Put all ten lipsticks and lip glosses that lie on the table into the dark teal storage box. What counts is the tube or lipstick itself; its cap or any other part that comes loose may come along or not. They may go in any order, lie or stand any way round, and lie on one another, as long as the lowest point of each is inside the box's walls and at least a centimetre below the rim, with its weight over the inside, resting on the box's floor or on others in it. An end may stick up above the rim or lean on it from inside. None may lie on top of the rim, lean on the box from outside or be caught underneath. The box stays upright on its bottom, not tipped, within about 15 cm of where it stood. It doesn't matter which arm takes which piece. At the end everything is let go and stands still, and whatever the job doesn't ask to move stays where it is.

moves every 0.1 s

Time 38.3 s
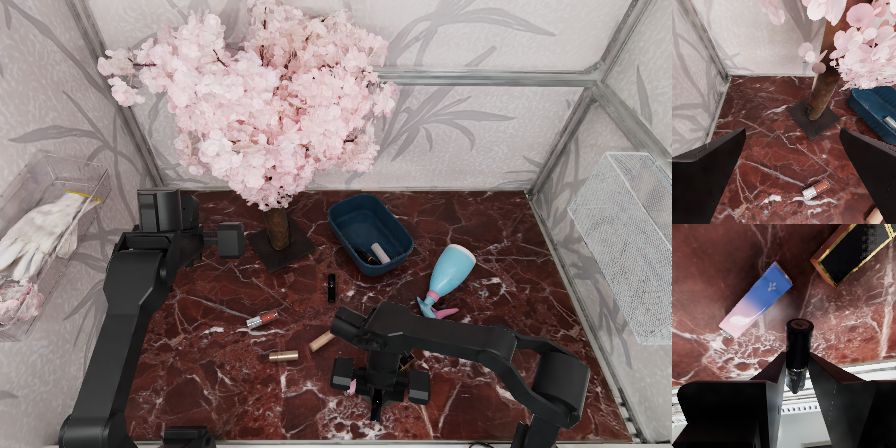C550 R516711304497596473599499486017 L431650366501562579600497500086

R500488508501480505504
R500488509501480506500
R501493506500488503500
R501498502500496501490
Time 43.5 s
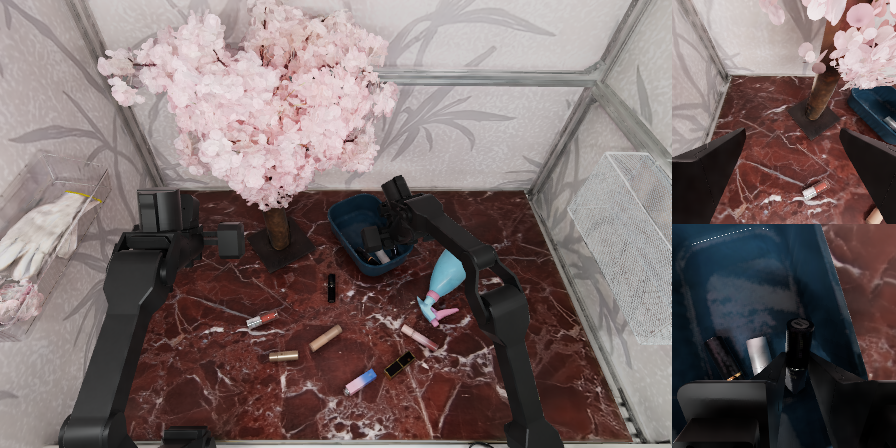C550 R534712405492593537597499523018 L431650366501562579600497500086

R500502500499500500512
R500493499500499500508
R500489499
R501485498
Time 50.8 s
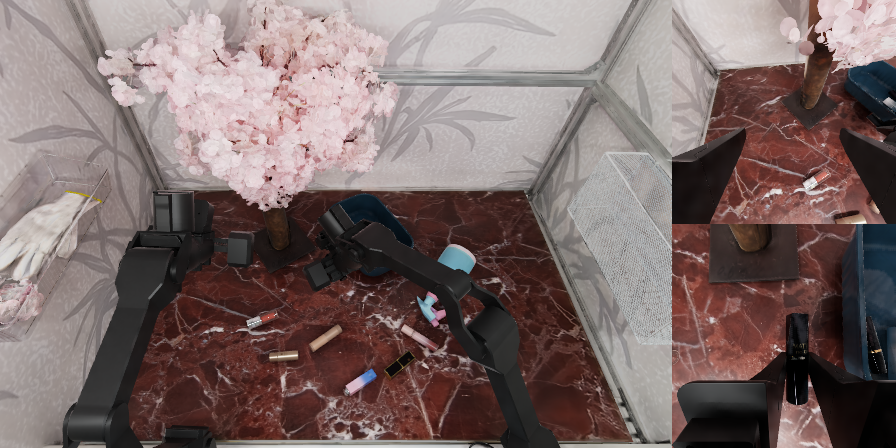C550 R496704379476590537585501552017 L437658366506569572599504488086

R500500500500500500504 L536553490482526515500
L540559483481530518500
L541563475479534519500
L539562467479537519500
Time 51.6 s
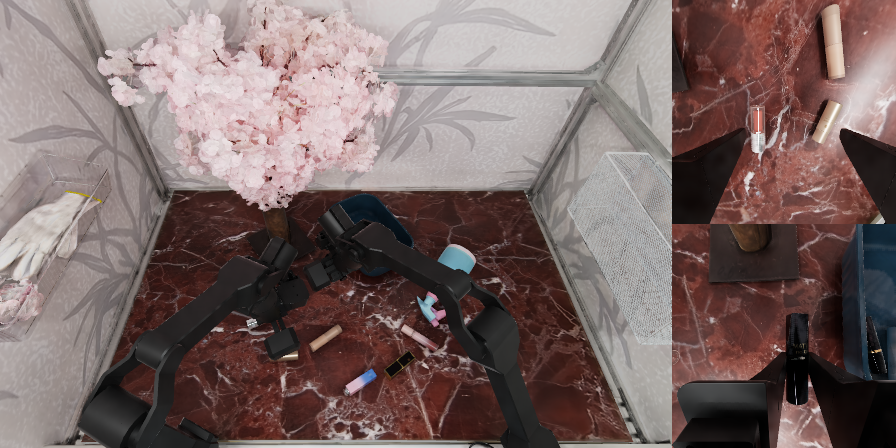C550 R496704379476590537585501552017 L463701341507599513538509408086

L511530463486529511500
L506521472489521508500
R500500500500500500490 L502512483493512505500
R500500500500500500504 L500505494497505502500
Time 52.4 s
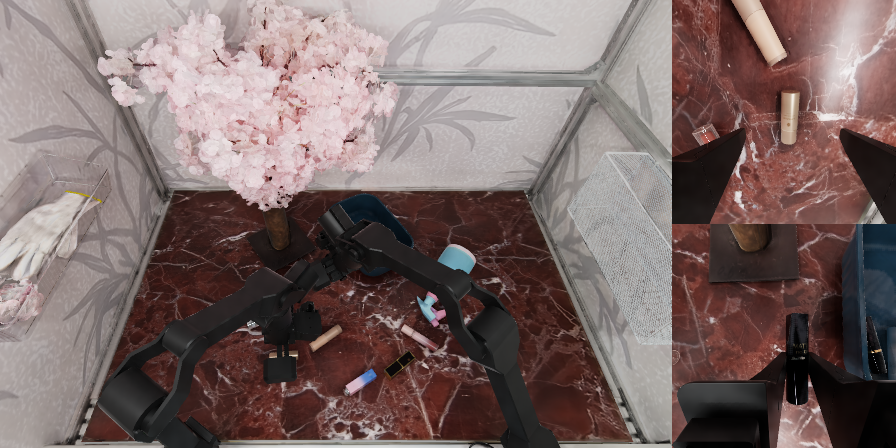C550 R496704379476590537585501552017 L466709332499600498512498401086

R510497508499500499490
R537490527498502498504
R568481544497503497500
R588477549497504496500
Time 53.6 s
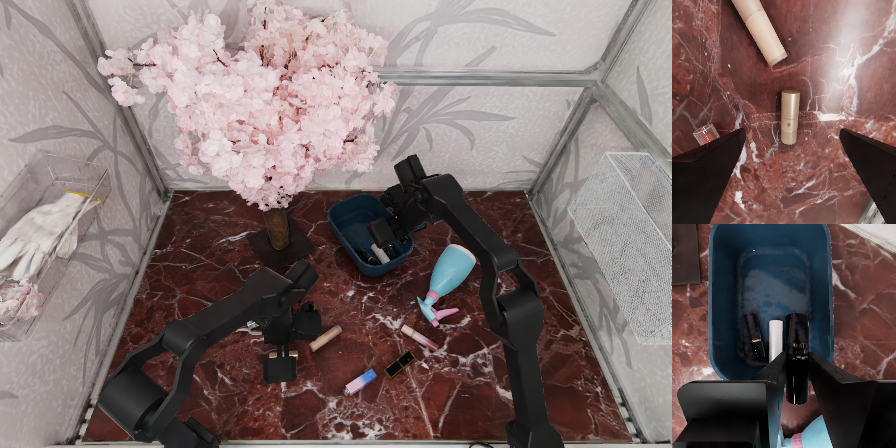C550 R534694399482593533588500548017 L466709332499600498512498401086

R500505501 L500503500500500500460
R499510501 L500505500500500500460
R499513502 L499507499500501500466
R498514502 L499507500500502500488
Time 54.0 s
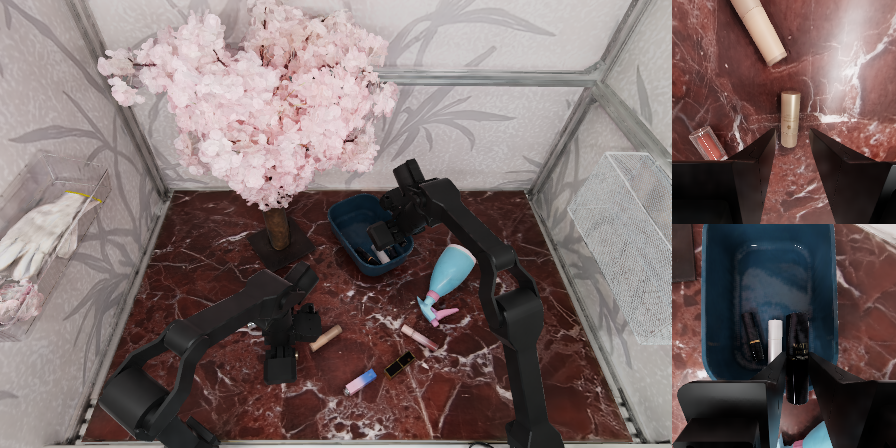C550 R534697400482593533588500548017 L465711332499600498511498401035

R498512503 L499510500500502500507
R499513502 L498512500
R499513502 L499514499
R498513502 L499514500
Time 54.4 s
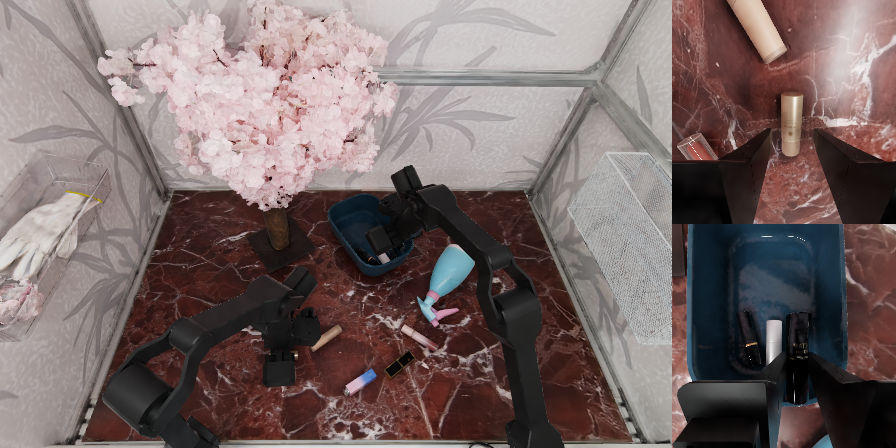C550 R534703401482593533588500548017 L465715332499600498510498401038

R499513502500500500490 L499514500
R499512502500500500504 L499513500
R498513503 L500508499500501500471
R498513502 L501503499500501500471
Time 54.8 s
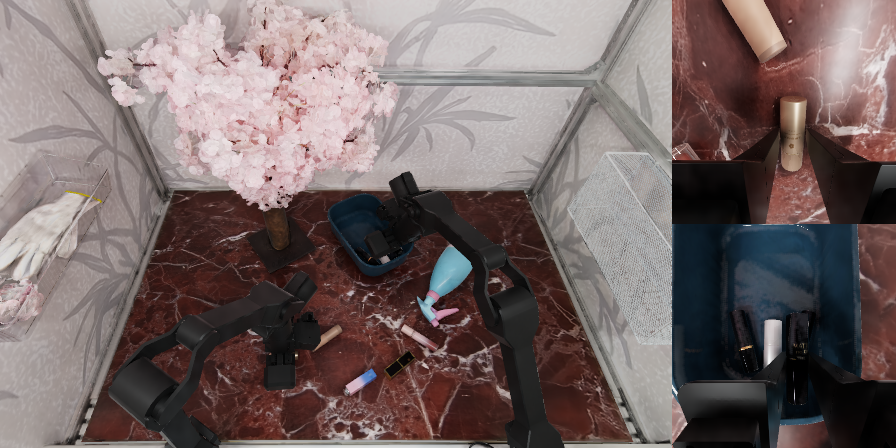C550 R533708401482593532588500548017 L465719332499600498509499400020

R498513502 L500501500500500500485
R499513502 L500500500500500500494
R499507501500500500514 L500494500500500500494
R500502500500500500512 L500489500500500500494
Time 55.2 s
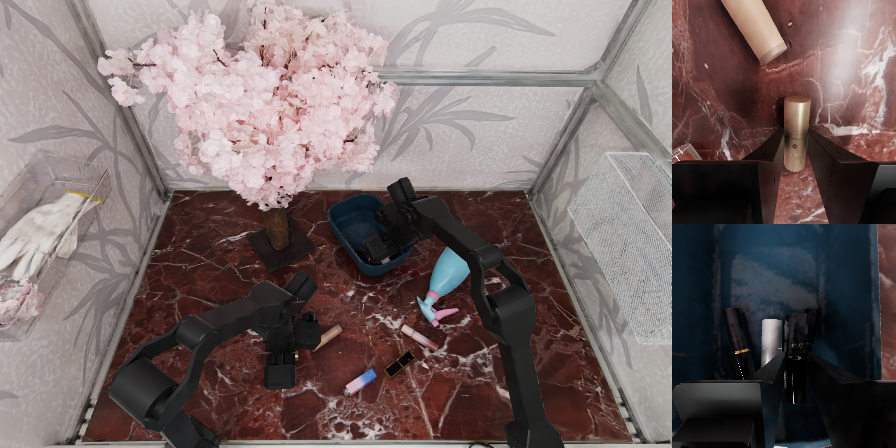C550 R533712402482593532588500548026 L465718332499600499509499400016

R500493499500500500508 L500485502500500500504
R500488498 L500485502
R501485496502493497511 L500486505500492500490
R502486495504485495511 L500487506500483500490
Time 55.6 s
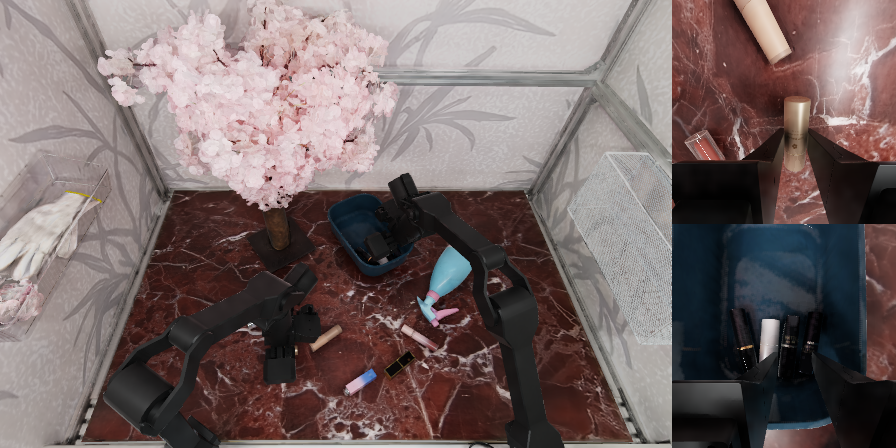C550 R533708401482593533585498553035 L465712333499600498515498401015

R503487493504481493505 L500487508500479500504
R503487492504481493500 L500489509500479500500
R504488491504481493500 L500489510500480500500
R504489491504482493500 L500489510500479500500
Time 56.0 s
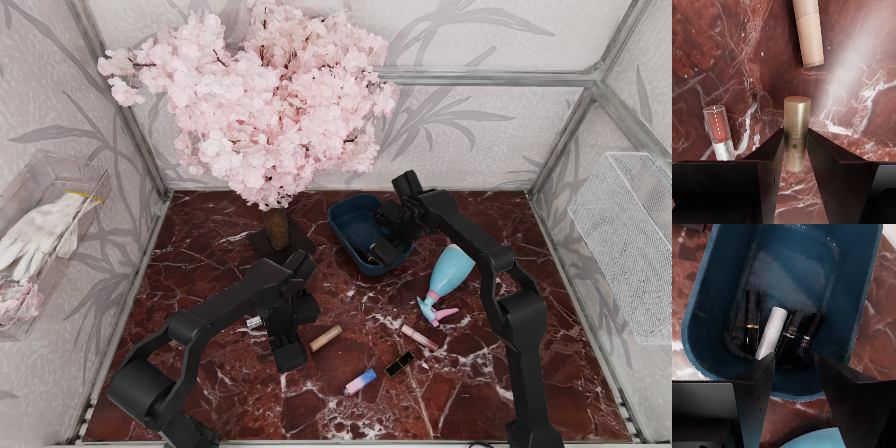C550 R535703398482593533567487573037 L465708336499600498543499410015

R503490491504481493500 L500489511500479500500
R503489491504481493500 L500489511501479500500
R505489491505481493500 L500490510500480500490
R504489490505481493500 L500490510500480500504
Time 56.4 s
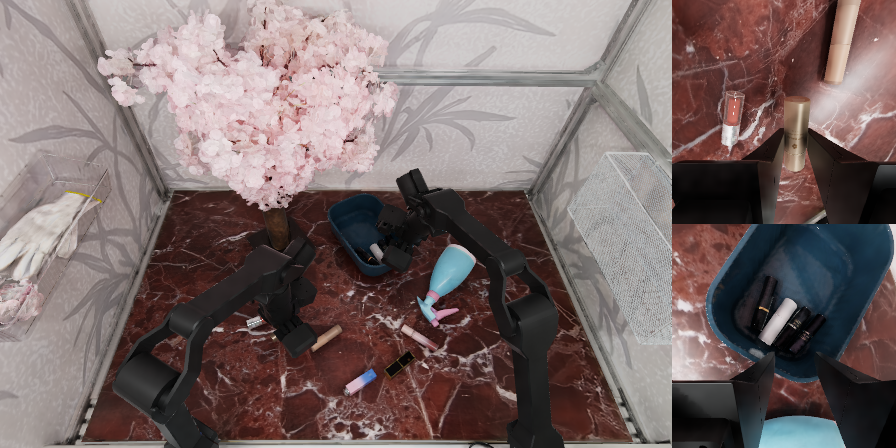C550 R536698395482593533544478587037 L465704340499600499567500425015

R502494494503489495500 L500494505500488500500
R501498499501497498500 L500497502500496500500
hold
L500500500500500500490
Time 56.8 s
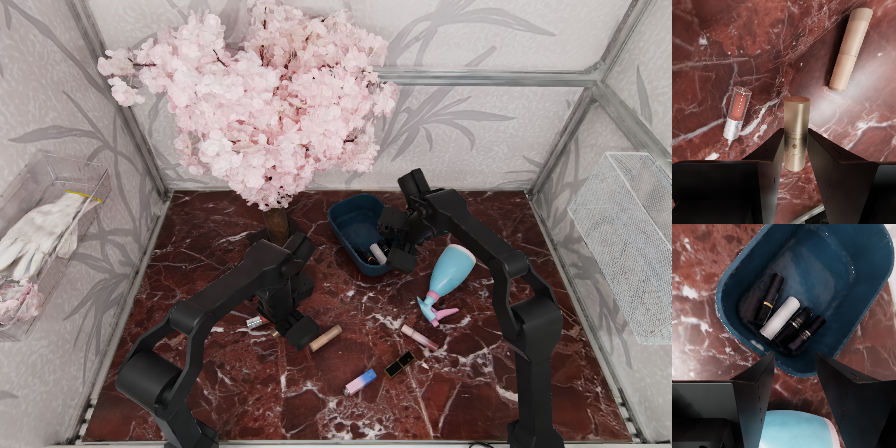C550 R537697394482593533538475589037 L465703341499600499572500431015

L500500500500500500504
hold
hold
R495501494499497500500
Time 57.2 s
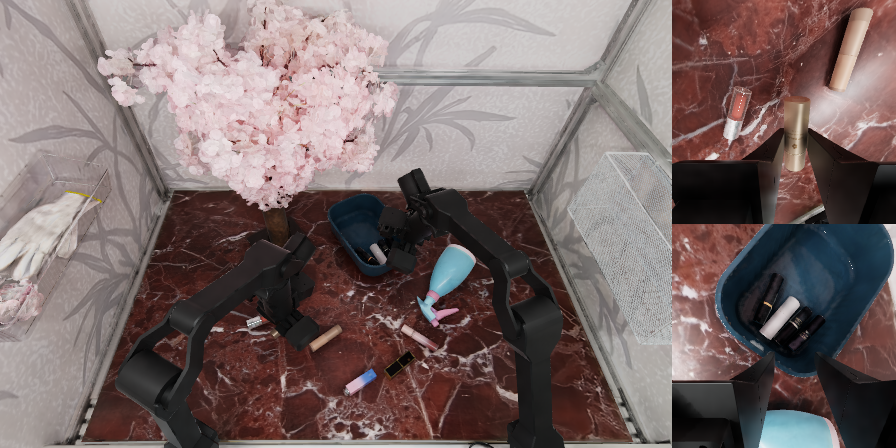C550 R537697394482593533537475589037 L465703341499600499572500431015

R484505480497491500500
R470510460494483500500 L500500500500500500490
R460514440493475500500
R457518424491470500500 L500500500500500500504
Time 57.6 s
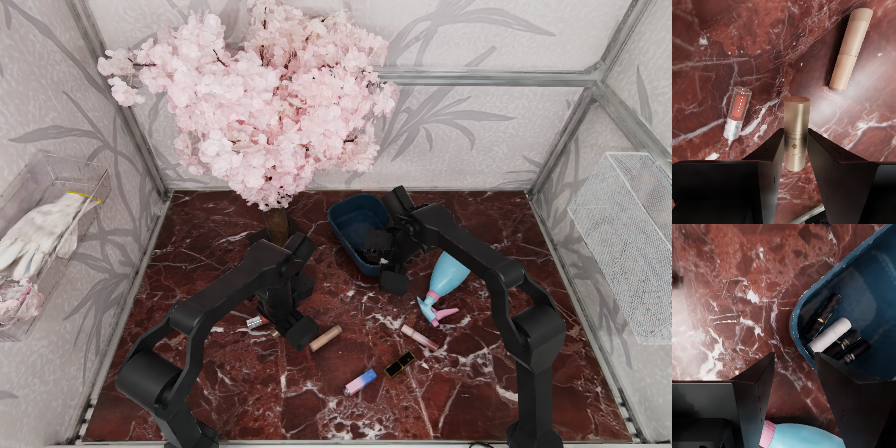C550 R524701377475595519513483598037 L465703341499600499572500431015

R461519412490467500500
R468519405490465500500
R479518404490466501500
R489517411491469502500
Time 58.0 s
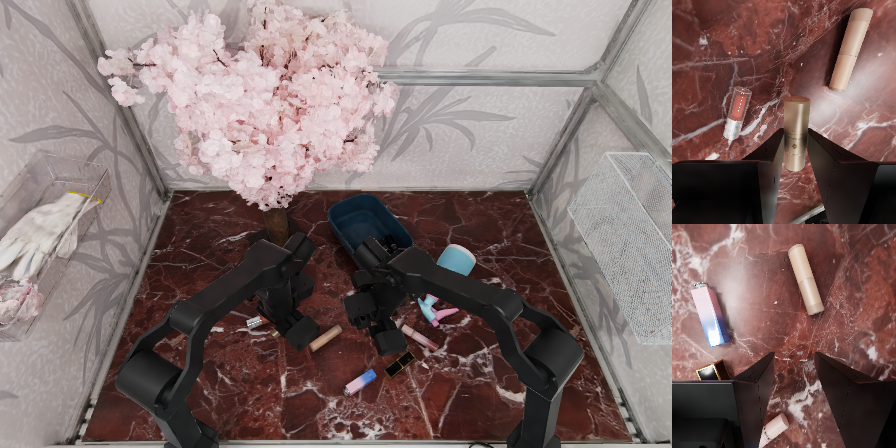C550 R513708340471595493467497594037 L465703341499600499572500431015

R497514423492474502500
R502510441494480501500
R502506465496488500500
R501502487499495500500
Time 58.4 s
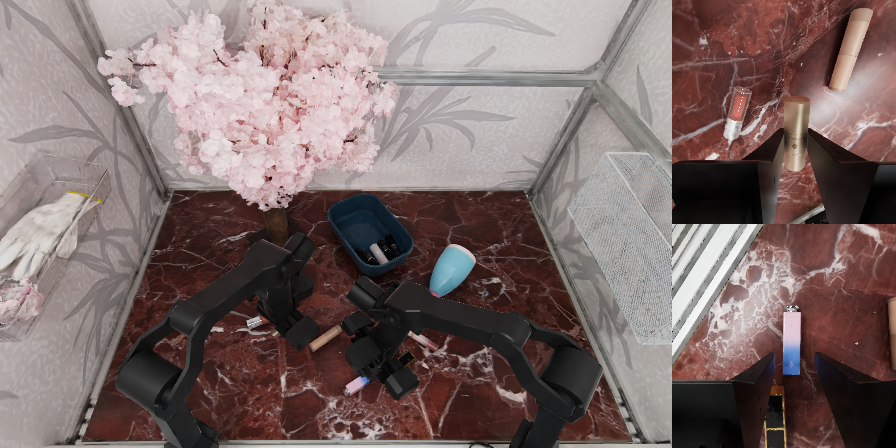C550 R512711320473594479445503584037 L465703341499600499572500431015

R501500497
hold
hold
hold
L503500504501499499500
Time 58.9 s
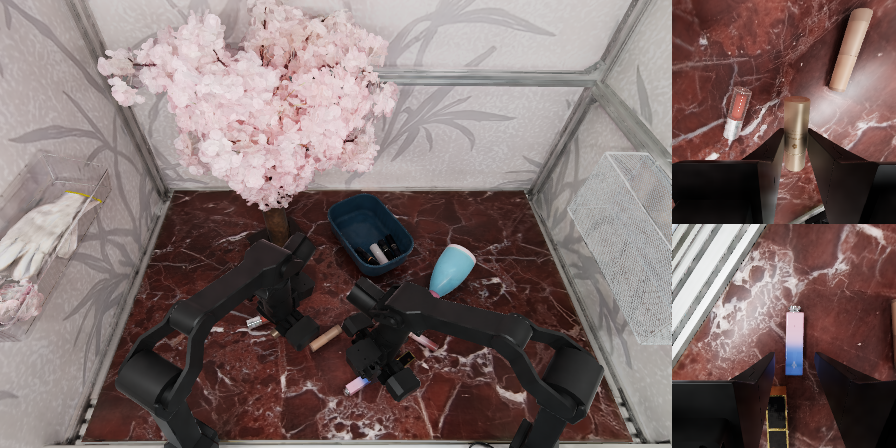C550 R513711320473594479445503583037 L465703341499600499572500431015

L514498518504499497490
L528496536508500493504
L541493552512500490500
L551493562514500487500
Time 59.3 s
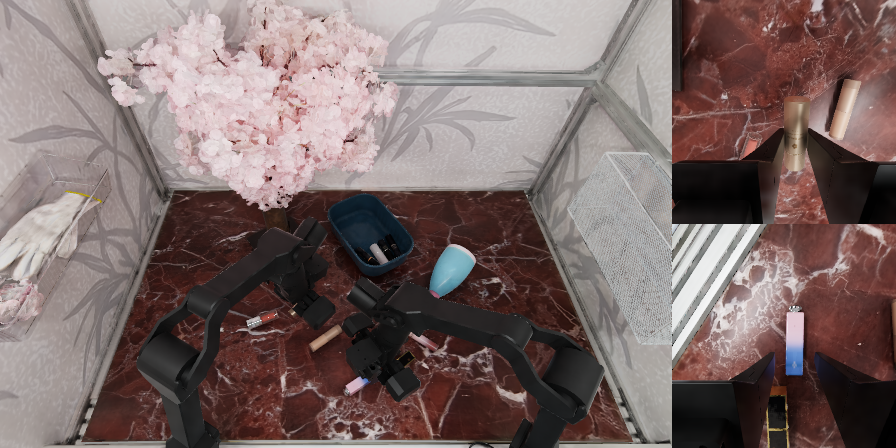C550 R513711320473594479445503583037 L477701357509599511572501431015

L559491568515500485500
L562490569516500484500
L563488567516500484490
L560489560515501484490
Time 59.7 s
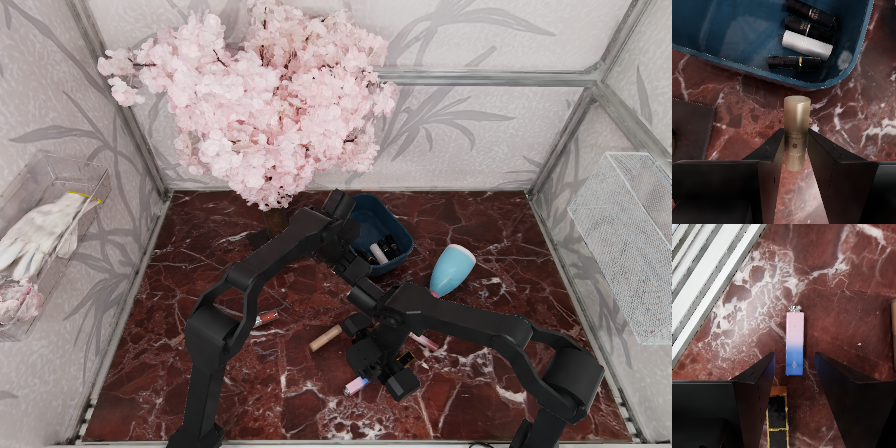C550 R513711320473594479445503583037 L501699384529590531572500431015

L555489551514502485504
L546491541511502488500
L535492530508501490500
L521494517505501494500
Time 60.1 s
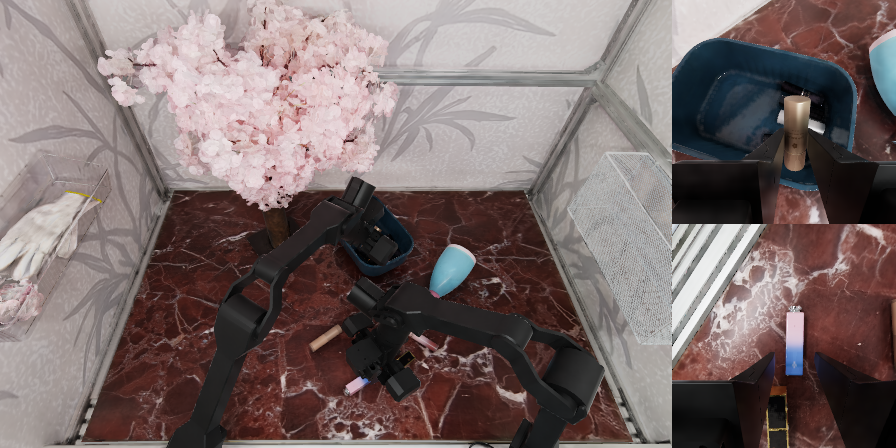C550 R513711320473594479445503583037 L518697399543579542571499430015

L508498507502500498500
L502500501
hold
L501501500500501500490
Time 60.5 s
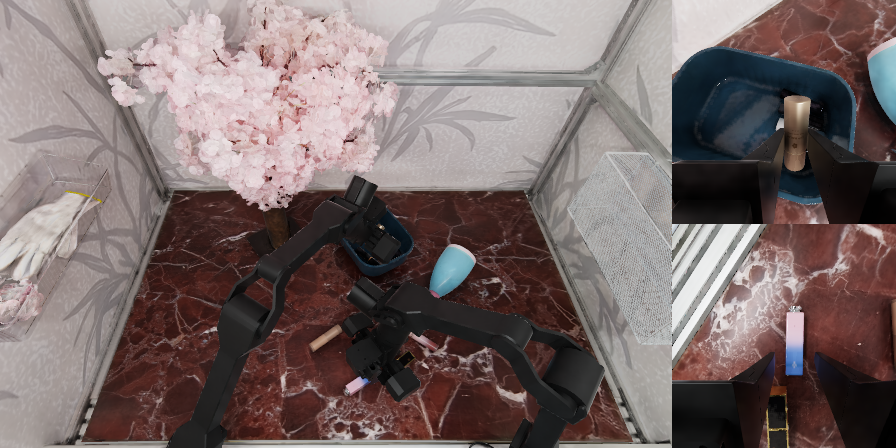C550 R513711320473594479445503583037 L519696400544579543571499430015

L500501500500500500504
hold
hold
hold
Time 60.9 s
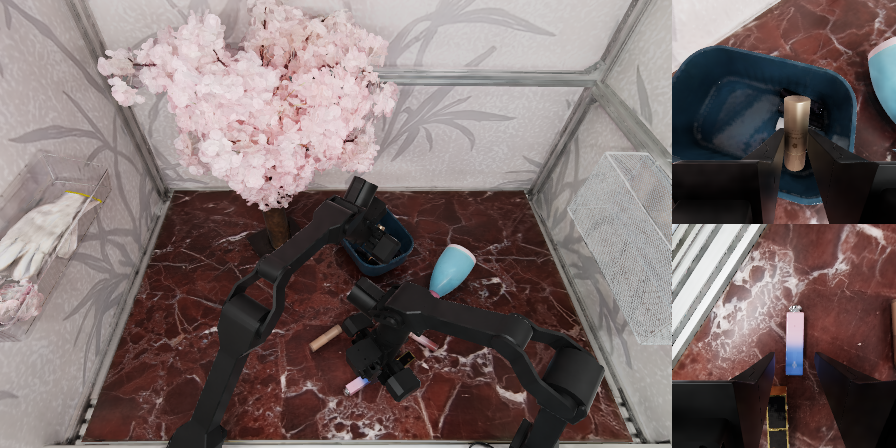C550 R513711320473594479445503583037 L519697400544579543571499430015

L500500500500500500490
R497503499 L500505500500500500504
R495507499500501500500 L501510500
R494510498 L501513500
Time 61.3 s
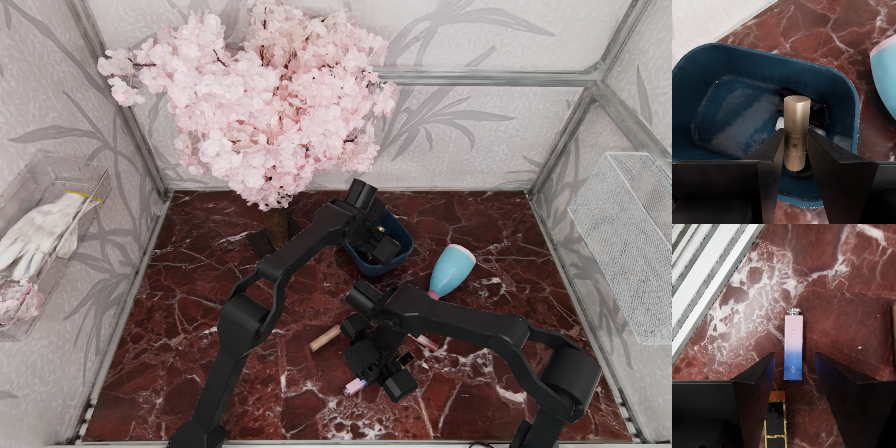C550 R511713320473594479445503584037 L519699400544578543571499429015

R496511498 L501514500
R497512497 L501514500
R497512498 L501514500500500499490
R497511498 L501514500500500500504
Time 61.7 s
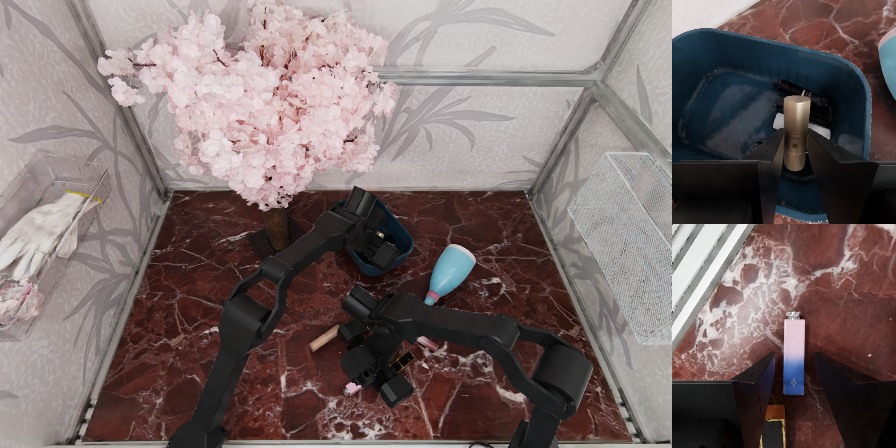C550 R510717319473594479445503584037 L520704400545578543571499430015

R497511498 L501514500
R498507498499501500472 L500508500500500500514
R499503499500501500472 L500502500500500500513
R500501500500500500485 L499494499500500500508
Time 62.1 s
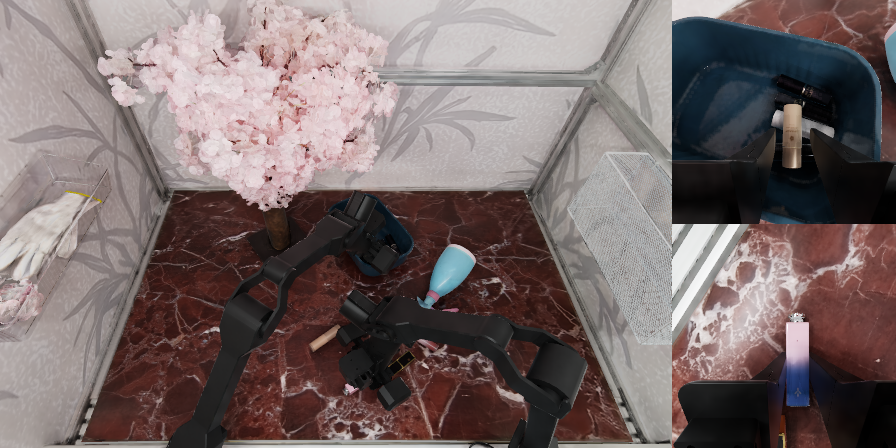C550 R509719318473594479446503584016 L520707400545578543571499429029

R500501500500500500494 L498489499
R500500500500500500494 L499491498
R500495499500500500494 L498491498
R500489500 L496490497
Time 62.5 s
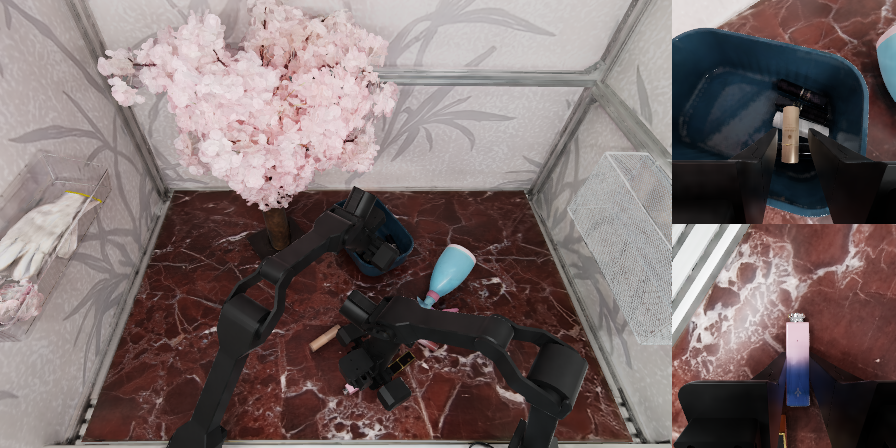C550 R509718318473594479446503584016 L519703399545578543571499430028

R499485500 L494487496
R498484500 L493488495
R498485501500508502490 L493490494501502501500
R498485501500516503490 L492490494502504502500
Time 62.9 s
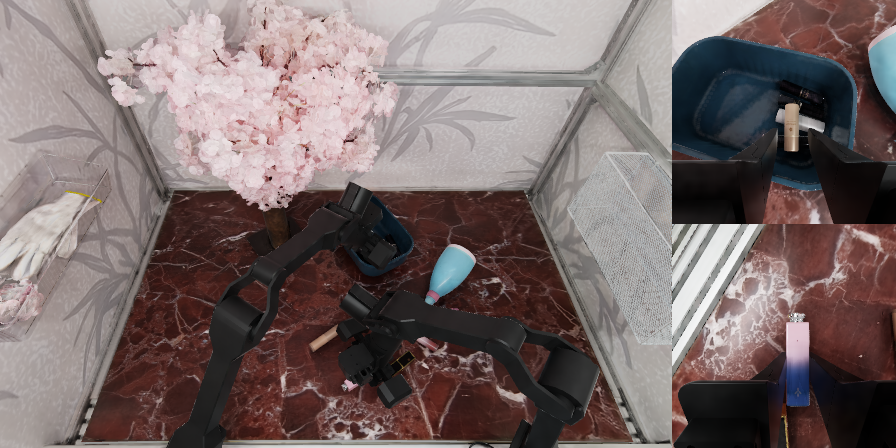C550 R509712318470594481452502587016 L516698397545578544570500429028

R496485500500520503490 L492490493502503502500
R495485500500520503490 L493490493
R497492501500512502490 L496494496
R499497500500504501490 L499498499
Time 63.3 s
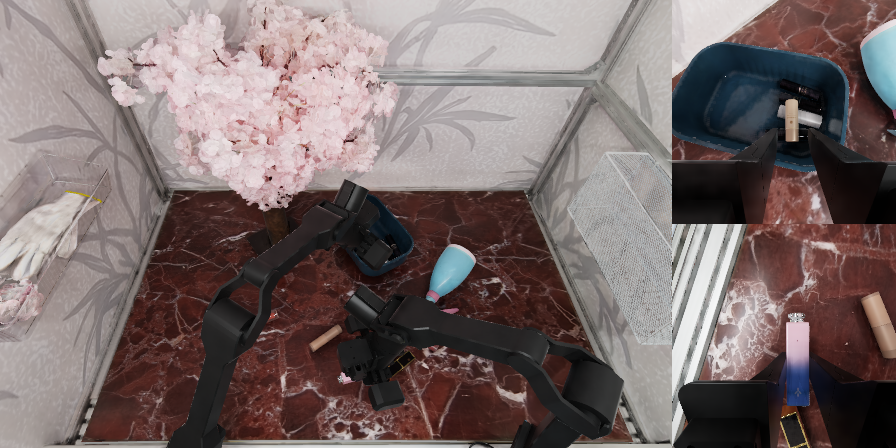C550 R508708318464593489472501596016 L514694395545578544568502427028

R500500500
hold
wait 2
L493504495498500502500
L473510485495500508500
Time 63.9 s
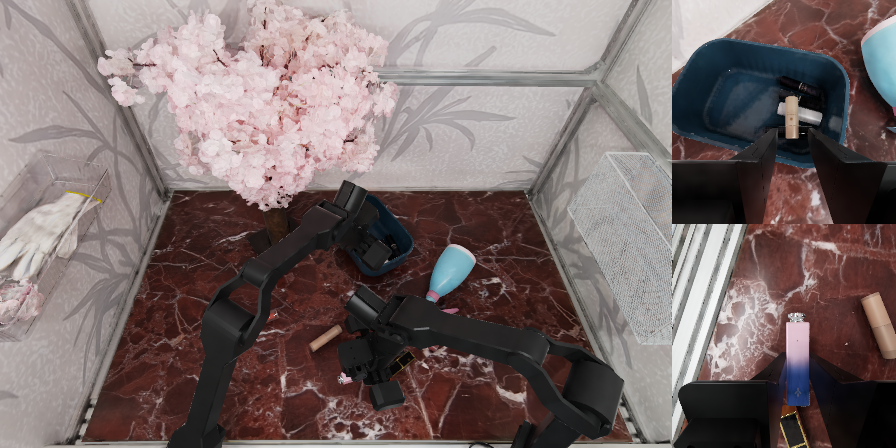C550 R508708318464593489471500596016 L512695394543580542569501427028

L450518470490500515500
L431522454486500520500
L421522440483501522500
L420520432481502522500
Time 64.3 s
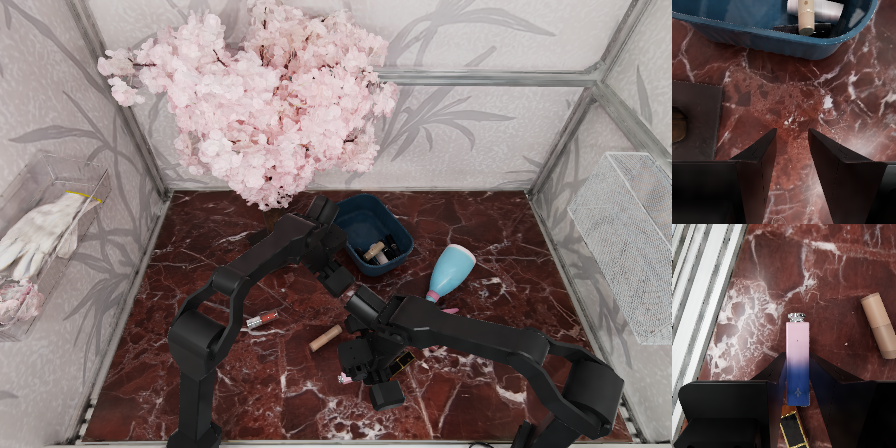C550 R508708318464593489471500596016 L485702374520595524567505426028

L428515432481503520500
L444510441484503515500
L466505461490503509500
L486502484496501504500
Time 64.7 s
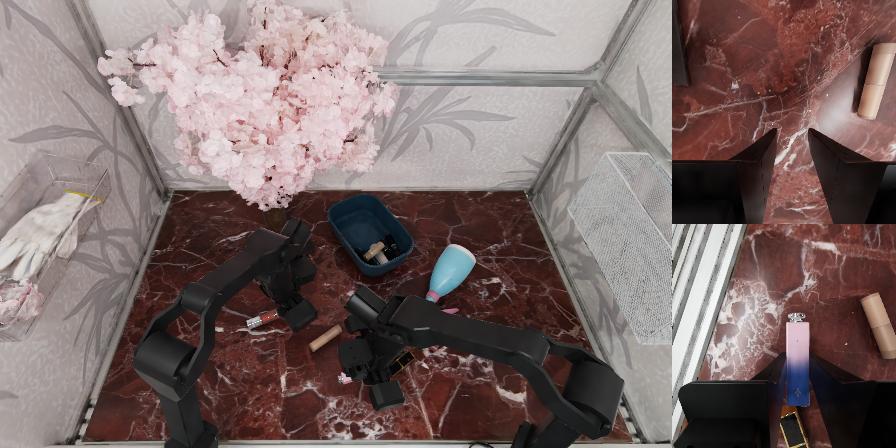C550 R508708318464593489471500596016 L465705354502600505563503422028

L497500497
hold
hold
hold
L493503500498503506500
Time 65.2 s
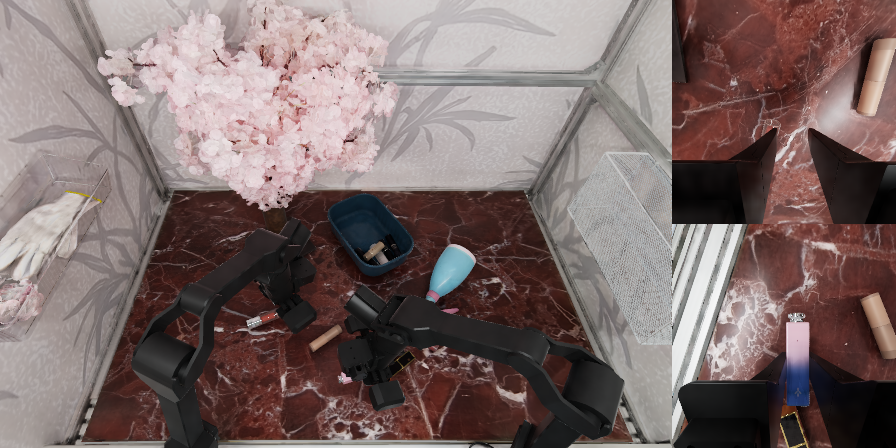C550 R508708318464593489471500596016 L465705354501600505563503422028

L477509498494511519500
L464509497491518529500
L469505498491517526500
L485501500496508513500
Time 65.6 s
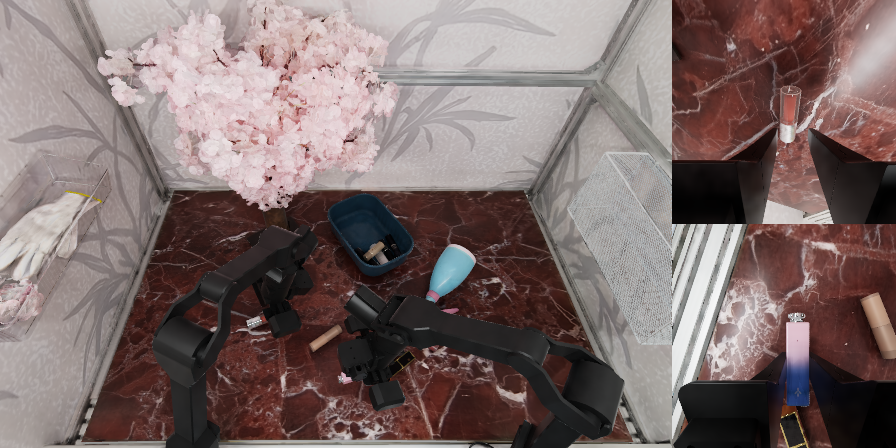C550 R508708318464593489471500596016 L454707354470595497544511411028

L497500500499502503500
hold
hold
hold
R499499505500502500490
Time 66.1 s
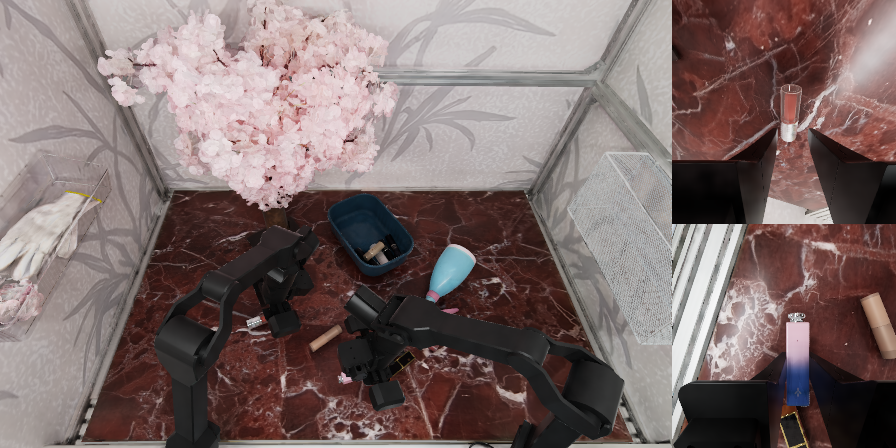C550 R508708318464593489472500596016 L454707354469595497543511410028

R497496517500506501490
R494492535500512501490
R493489553500518502490
R495487567500523502490
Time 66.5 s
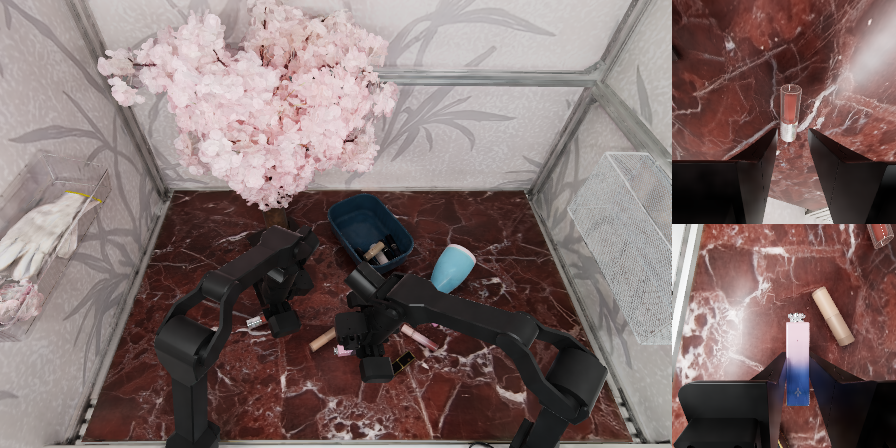C550 R505705334460592496490500600016 L454707354469595497543511410028

R501487579500527503490
R509487587501530503490
R518488592501531504490
R527489591501531504490
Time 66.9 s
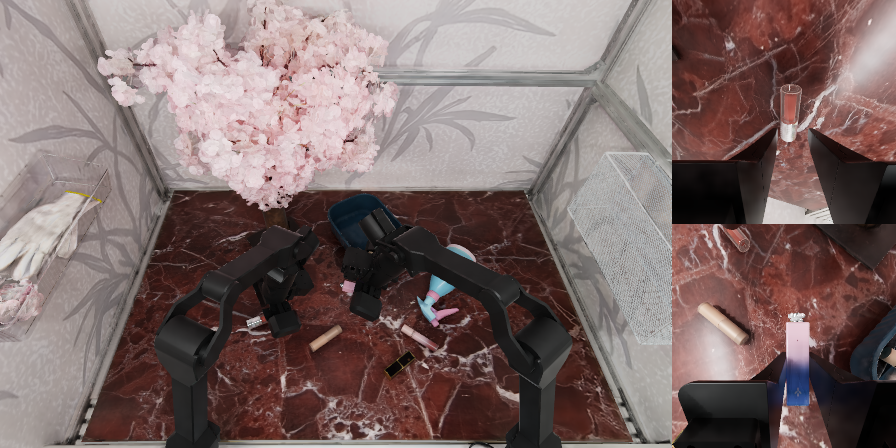C550 R510701368459590515531499595016 L454707354469595497543511410028

R535491587500530505490
R541493579500528504490
R542494567501525504490
R540497554501521503490
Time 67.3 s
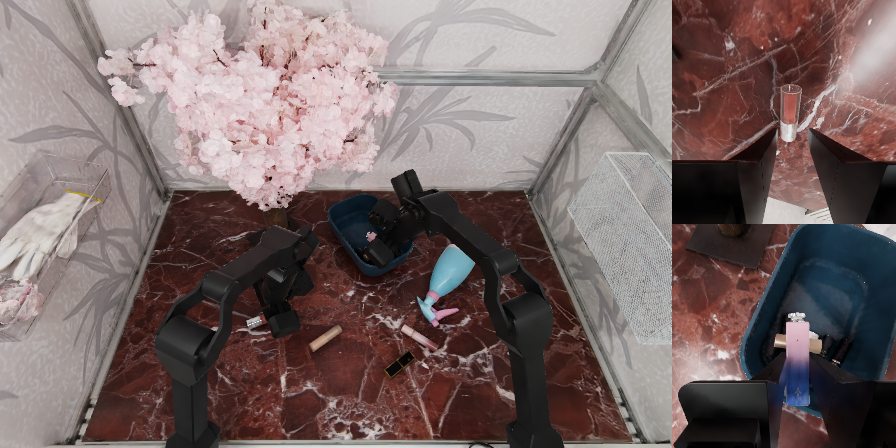C550 R526699398463587531564501577016 L454707354469595497543511410028

R532498539501515503490
R520499523501509502490
R507500509500504501490
hold
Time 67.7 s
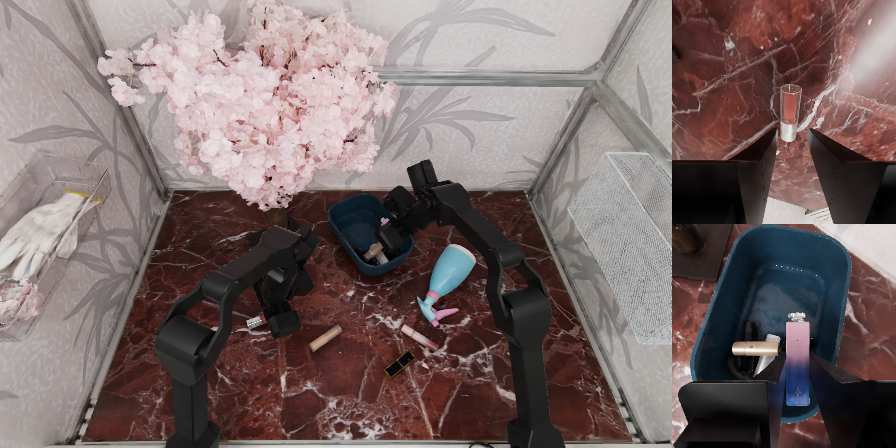C550 R533699406464586536573502569016 L454707354469595497543511410028

hold
hold
hold
hold
R500505500 L498505500500500500512
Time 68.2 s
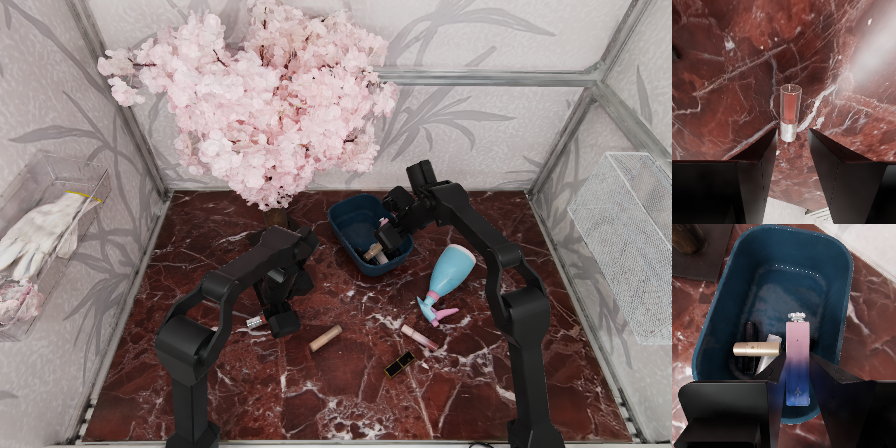C550 R533699406464586536573502569016 L454708353469595497543511410031

R501510500 L495510500500501500512
R500514499 L494513500500501500506
R500514500 L495513500
R500514500 L496513500
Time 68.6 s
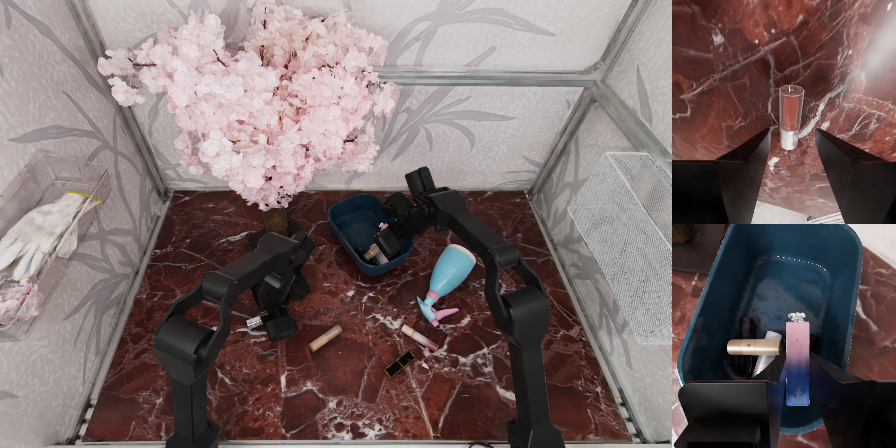C550 R533704405464586536573502569016 L452712353470595497543511410040

R500513500 L496513500500501500500
R500514500 L497513501
R500514500 L496513501
R500508500500500500514 L497508500501500500471
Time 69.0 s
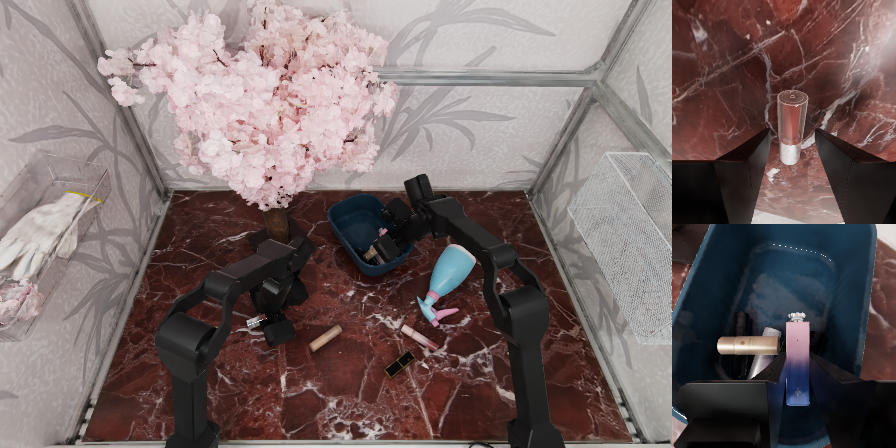C550 R533709405464586535573502569016 L450718353470595497542511410033

R500502499500500500512 L498503500500500500471
R500493498500500500510 L500499501500500500485
R500489497 L500499500500500500494
R501491498 L500500500501500500493
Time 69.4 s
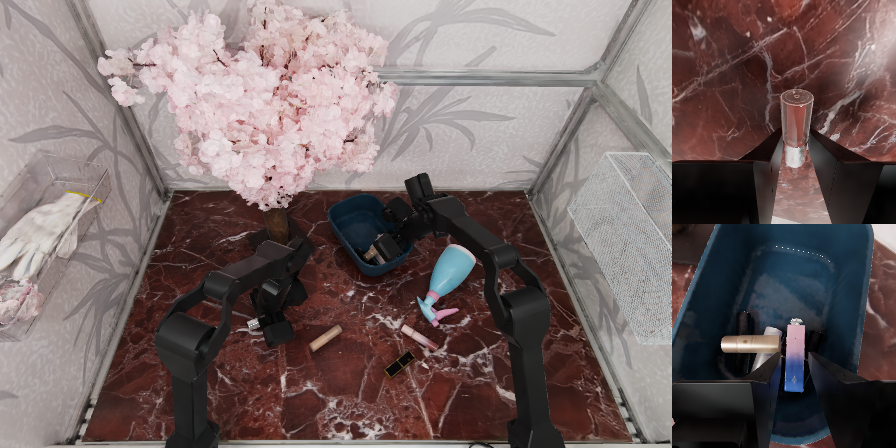C550 R533707405464586536573502569025 L450718353470595498542511410018

R500491497503493496515 L500494500500500500493
R500489495506486493515 L500488501
R500487493508482492507 L501485502
R501487492508482493500 L501485501
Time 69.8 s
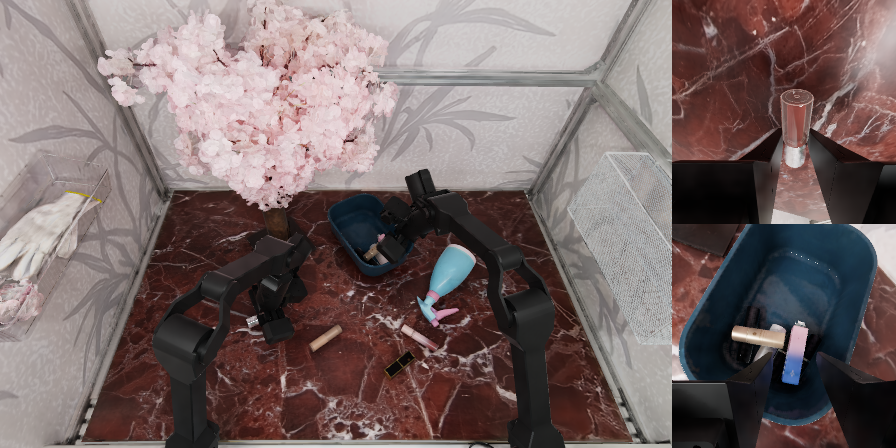C550 R533702403465586536559491581040 L450714354470595497542511410018

R501489490507482492500 L501485502503492500490
R500490490507483492500 L502486504506485500490
R500490490508483492500 L503486506507480500504
R501490490508483492500 L504486507506480500500
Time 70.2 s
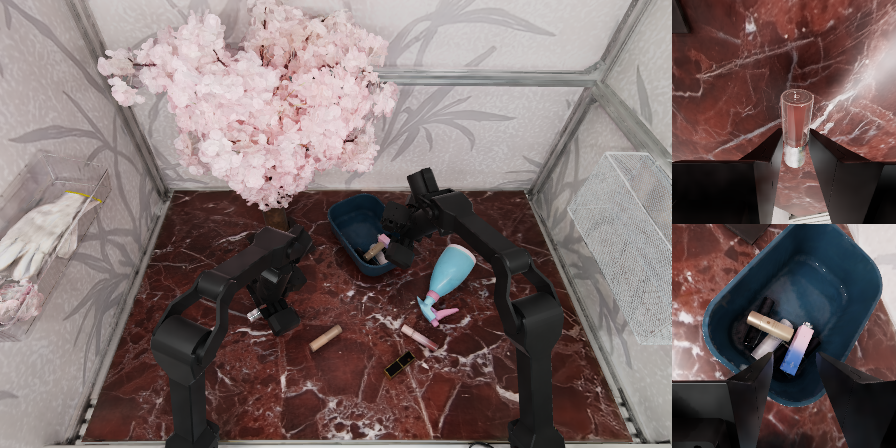C550 R533698400465587535536478591040 L451708355470595498559517421018

R501493494505489495500 L503492504504489500500
R500497498501496499500 L501498501501496500500
hold
hold
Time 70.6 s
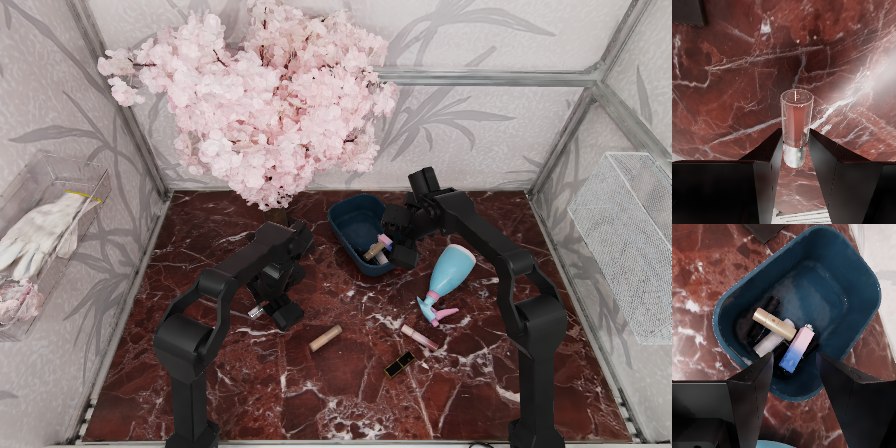C550 R533697399464587535529474592040 L452707356470595498564519425018

hold
hold
R499502495500498499500
R496507480498493497500
R494512461495485495500
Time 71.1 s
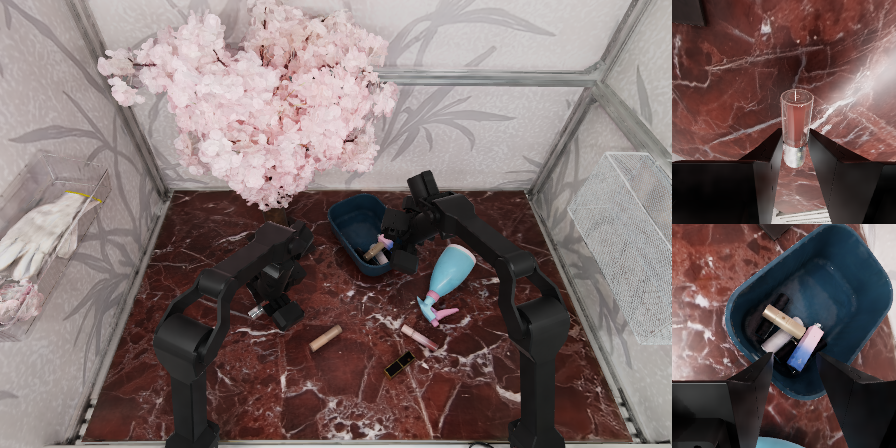C550 R532698394464588531522476594040 L452707356470595498564519425018

R492517442493478493500
R494520428491473492500
R497521418490470492500
R502520413490468494500
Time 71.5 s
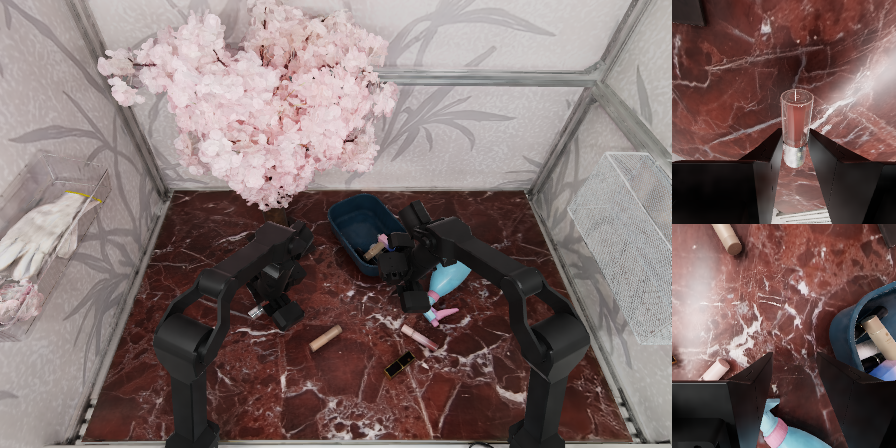C550 R530705365466594506483488598040 L452707356470595498564519425018

R507519413490468495500
R510516419490471497500
R512513430491475498500
R512510446493481499500
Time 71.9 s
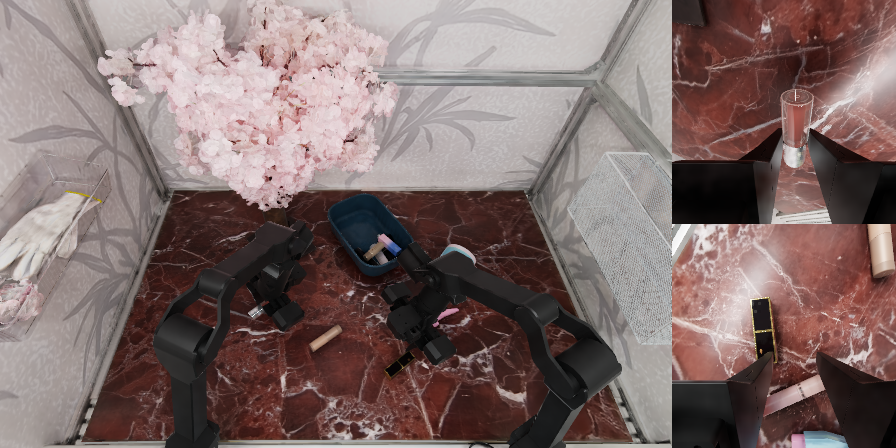C550 R534710335472594481447501585040 L452707356470595498564519426018

R508506467496488500500
R503502486498495500500
R500499497
hold
